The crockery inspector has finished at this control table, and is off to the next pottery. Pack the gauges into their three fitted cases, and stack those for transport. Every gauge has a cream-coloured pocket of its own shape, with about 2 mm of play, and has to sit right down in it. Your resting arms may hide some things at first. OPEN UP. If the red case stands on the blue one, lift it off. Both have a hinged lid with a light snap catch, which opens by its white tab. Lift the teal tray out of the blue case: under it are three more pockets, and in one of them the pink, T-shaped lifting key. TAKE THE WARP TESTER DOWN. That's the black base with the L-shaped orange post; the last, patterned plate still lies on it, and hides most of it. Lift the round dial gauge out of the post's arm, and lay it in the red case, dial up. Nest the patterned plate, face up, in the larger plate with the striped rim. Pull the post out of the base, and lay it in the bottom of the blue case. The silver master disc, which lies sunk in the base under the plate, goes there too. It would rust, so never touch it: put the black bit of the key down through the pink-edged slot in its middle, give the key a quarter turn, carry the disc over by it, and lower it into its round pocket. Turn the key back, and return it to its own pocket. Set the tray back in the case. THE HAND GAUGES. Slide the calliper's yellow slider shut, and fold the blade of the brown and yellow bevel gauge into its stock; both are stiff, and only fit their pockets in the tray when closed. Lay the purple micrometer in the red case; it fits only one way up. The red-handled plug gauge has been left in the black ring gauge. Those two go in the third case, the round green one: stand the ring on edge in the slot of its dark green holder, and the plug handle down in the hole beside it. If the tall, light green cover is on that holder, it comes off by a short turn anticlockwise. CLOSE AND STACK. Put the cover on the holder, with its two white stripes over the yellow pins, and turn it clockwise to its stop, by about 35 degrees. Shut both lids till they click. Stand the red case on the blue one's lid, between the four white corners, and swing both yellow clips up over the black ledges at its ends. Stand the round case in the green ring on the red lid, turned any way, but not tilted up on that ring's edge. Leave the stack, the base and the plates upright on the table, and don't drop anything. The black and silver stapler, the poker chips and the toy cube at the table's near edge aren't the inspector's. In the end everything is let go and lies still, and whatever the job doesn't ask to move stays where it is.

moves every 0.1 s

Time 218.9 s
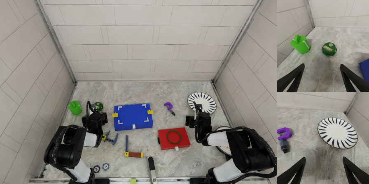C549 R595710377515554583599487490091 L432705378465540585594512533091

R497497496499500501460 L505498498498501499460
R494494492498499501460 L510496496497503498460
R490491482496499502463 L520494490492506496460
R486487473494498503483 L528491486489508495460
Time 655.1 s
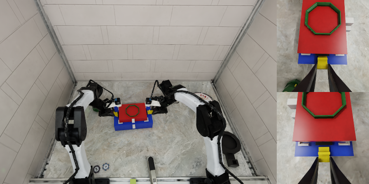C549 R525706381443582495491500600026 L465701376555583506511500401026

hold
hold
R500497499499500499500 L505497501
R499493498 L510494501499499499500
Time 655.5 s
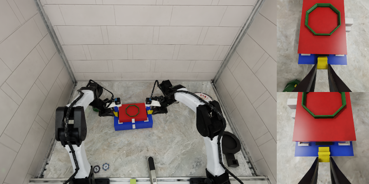C549 R525706381443582495491500600026 L465701376556583506511500401026

R497490498 L513492502
R495487498 L515492502
R495487498 L510496501500500501500
R493486499 L507499501
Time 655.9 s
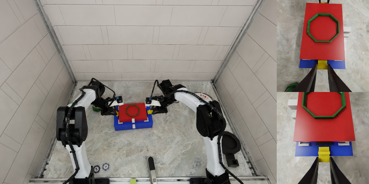C549 R525705381443582495491500600026 L469698377558581506512499401026

R491484499 L506500500
R489483499 L508500501
R489486499 L508500501
R491490498 L507502500
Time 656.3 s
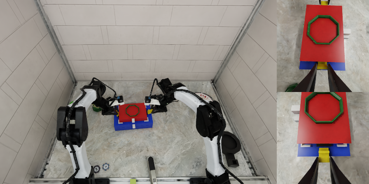C549 R524703381444583495491500600026 L470698377558581506512499401026

R493493498 L506504499501502502500
R493493499 L505504499
R492493499 L505504499
R492493499 L505504499
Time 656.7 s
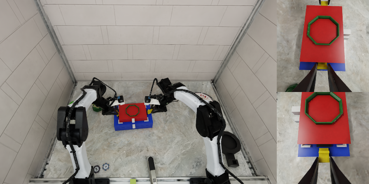C549 R524702381444583495491500600026 L470698377558581506512499401026

R493494500 L505504499
R496498499 L504504499
L504504499
L504504499
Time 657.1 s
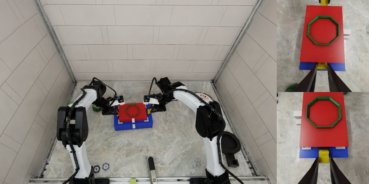C549 R522700381444583495492500600026 L470698377558581506512499401026

L504504499
L504504499
L504504499
R500502500 L504504499
L504504499
L504504499
R500502500 L504504499
L504504499
L504504499
R500502499 L504504499
R500502499 L504504499
R500502499 L504504499
R500502499 L504504499
R500502499 L504504499
R500502499 L504504499
L504504499
L504504499
R500502499 L504504499
R496499498 L504504499
R492496497499500500500 L504504499
R488495497 L504504499
R486493497 L504504499
R485493497 L504504499
R484494497 L504504499
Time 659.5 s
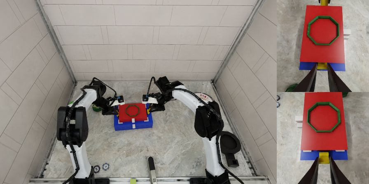C549 R520699381444582494491501600026 L470698377558581506512499401026

R486497498 L504504499
R489498498 L504504499
R491501498 L504504499
R492503499501500499500 L504504499
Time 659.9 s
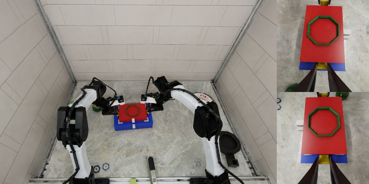C549 R518698381443582494491501600026 L470698377558581506512499401026

R492503499 L504504499
R493503499 L504504499
R494503499 L504504499
R494503499 L504504499
R494503499 L504504499
R495503499 L504504499
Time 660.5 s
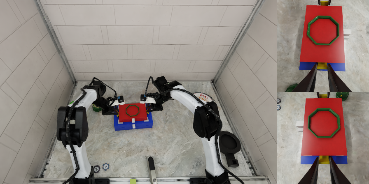C549 R517698380443582494491501600026 L470698377558581506512499401026

R496503499 L504504499
R497503499 L504504499
R497503499 L504504499
R499500500500500500500 L502502499500501501500
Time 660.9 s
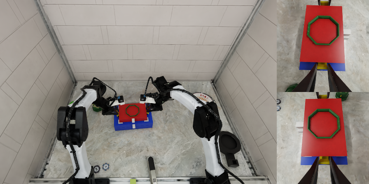C549 R517698380443582494492501600026 L470698377558581506512499401026

R501498500500500501500 L499499498499500499500
R502498500500500501515 L499500499499500500514
R502499501500500500515 L499500500500500500514
R510491500500500499509 L491494497499500502509
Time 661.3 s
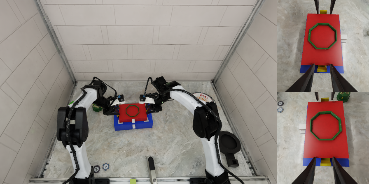C549 R516698379442581492491503600040 L473695377562578506511499401039

R517484500500500498500 L481491492496500505500
R522468504501501499500 L473481489494499507500
R526454510504502499500 L469474485493500508500
R524461512505502499500 L458487495493496514540
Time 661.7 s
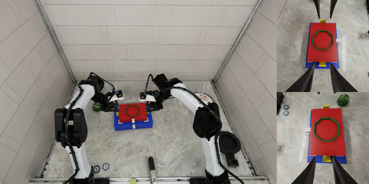C549 R516690379441580492490503599040 L471684377564577507511500401049

R523475509504502498500 L451505504492494521540
R521490504501502497500 L453521507491493523532
R519494504501502497500 L449538512489492526512
R518493506503502498500 L446552516487491527507
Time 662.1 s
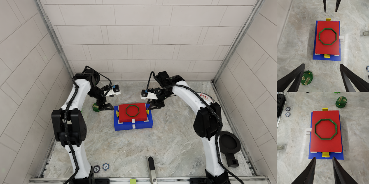C549 R518687379441580491490504599040 L466678381557581511514504401089

R517492507504502498500 L441557521487489529500
R515492507504501498500 L448550514489491525500
R511492505503501498500 L456541507491493521500
R506492502503500499500 L454541508491492522500
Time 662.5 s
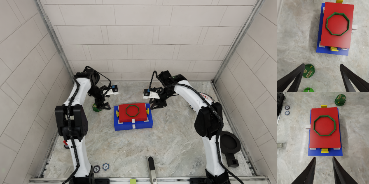C549 R521687380441581492491504600040 L458686386545589510520501402090

R503492502504500499500 L448546515490491524500
R502494502503500499500 L443552518489490526500
R501497501 L439558516488489528500
L448549506488491524500
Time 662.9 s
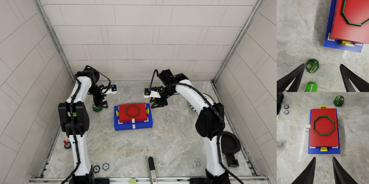C549 R522685381442581494491501600040 L451693393533594510526501403090

L447547508489490525500
L447544509490491525500
L445547510489490525500
L447549506488491523500
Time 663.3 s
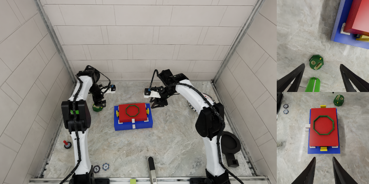C549 R522685381442581494491501600040 L446697398523597511530503405090

L449547502488491522500
L454540498489493520500
L458535497489494518500
L461533497490495517500
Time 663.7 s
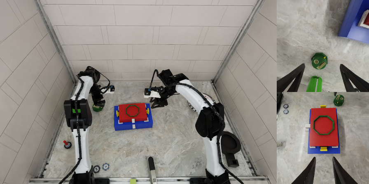C549 R522685381442581494491501600040 L441703402515598510535504406090

L462534496490495516500
L462536493489495515500
L462536493489495515500
L462535494490495515500
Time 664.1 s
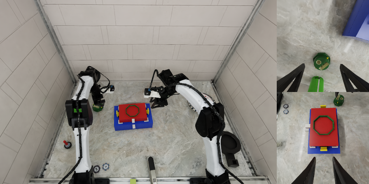C549 R522685381442581494491501600040 L439705404513599509536504407090

L462534494490495515500
L464532492490496515500
L466530491490496514500
L467529489490496514500
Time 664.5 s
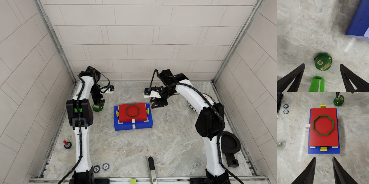C549 R522685381442581494491501600040 L438706405511599509537504407090

L467528489491496513500
L467528489491497513500
L468529489491497513500
L470527489491497512500
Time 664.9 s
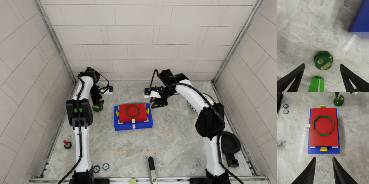C549 R522685381442581494491501600040 L435709405508599506538502408090

L476521490493498511500
L484511492495499509500
L490503495498500507500
L494498499500501505500
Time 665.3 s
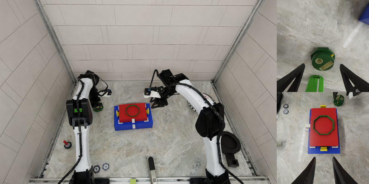C549 R522685381442581494491501600040 L430714402502600501540500408090

L497498500500501503500
L499497501
L501497502
L502497502
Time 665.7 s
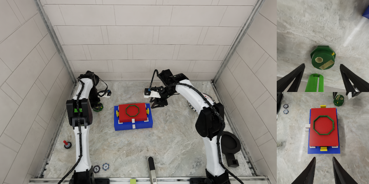C549 R522685381442581494491501600040 L429714402499600500540500408090

L502497502
L501497502
L501497502
L501497502
L501497501
L501497501
L501498501
L501498501
L501498501
L501498500
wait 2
L501502501
L501506503501499500500
L500509503
L500513502
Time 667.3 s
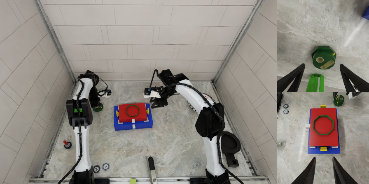C549 R522685381442581494491501600040 L429714403499600501539502408090

L500516500
L501517499
L501514500
L501513501
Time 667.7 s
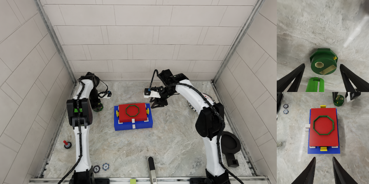C549 R522685381442581494491501600041 L429718403499600501539501408090

L501512500
L501511499
L501511498500499500500
L502510497
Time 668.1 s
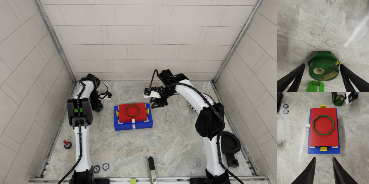C549 R522686381442581494491501600041 L429721402499600501539501408090

L501506499
L501503499
hold
L501501499
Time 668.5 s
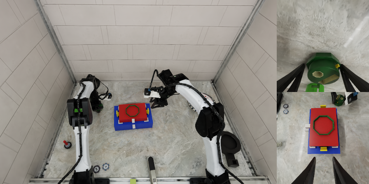C549 R522686381442581494491501600040 L429722402499600501539501408090

hold
hold
hold
L501498500
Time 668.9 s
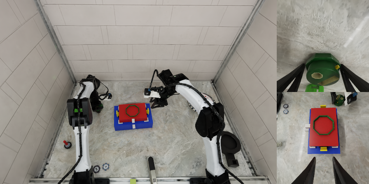C549 R522686381442581494491501600041 L430723402499600501540501408090

hold
hold
hold
hold
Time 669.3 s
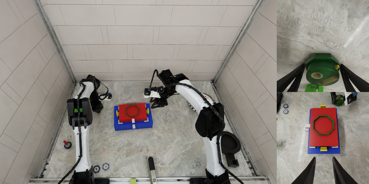C549 R522686381442581494491501600041 L430723402499600501540501409090

hold
hold
L501499500500500500476
L501499500499500500476
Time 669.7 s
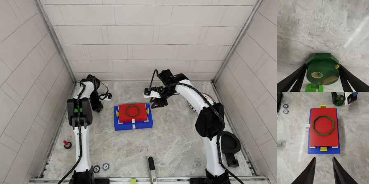C549 R522686381442581494491501600041 L430722402499600501540501409076

L500500500499500500486
L500500500500500500494
L500500500500500500494
L500500500500500500494
L500500500500500500504
hold
L500494498499500499500
L500489497498500499500
L500484497
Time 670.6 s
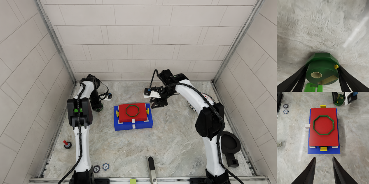C549 R522686381442581494491501600041 L430720402500600500540500409072

L500482499
L500487496500502500500
L501489495501504500500
L504485487501508500500
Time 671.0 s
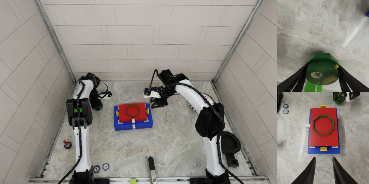C549 R522686381442581494491501600041 L430717401500600499540499408072

L506479481502512500500
L509471471503517501500
L511467465503520501500
L511469463503520501500
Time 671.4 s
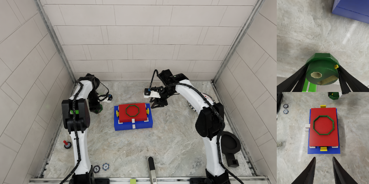C549 R522686381442581494491501600041 L433708389500600499527499404072

L510473466503519501500
L507482471501516500500
L508487470500516500500
L509489467499516501500
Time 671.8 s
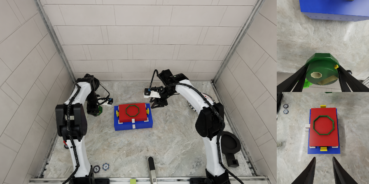C549 R522686381442581494491501600041 L436700379500600501513501401072

L510490466499515501500
L511488465500515500500
L511489464500515500500
L509493466499514501500
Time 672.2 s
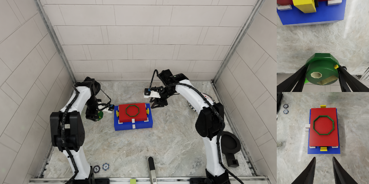C549 R522686381442581494491501600041 L440695368500600502500502400072

L512495465499514501500
L514498462498515501500
L512500464498513501500
L513503464498514501500
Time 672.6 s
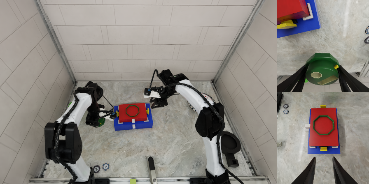C549 R522686381442581494491501600041 L445692357500600503487503401072

L514506463499514501500
L513509467498513501500
L515514470499513501500
L517519472501513501500
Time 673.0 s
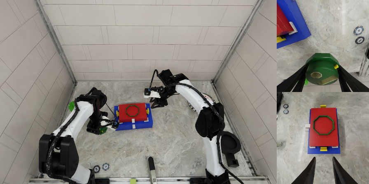C549 R522686381442581494491501600041 L451693345501600502475503403072

L515521475500512501500
L516525479501512501500
L517529486503512500500
L516530488502511500500
